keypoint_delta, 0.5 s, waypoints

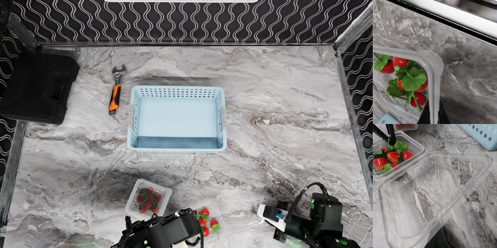R 222 750 -22, -75 59 30, 38 1 92, 0. L 9 745 -47, 38 91 15, -85 41 -32, 7. Camera 772, 2 95 32, 100 -2 0

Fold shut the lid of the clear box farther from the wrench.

R496482504502499508503499507 L499495498508498502499501498
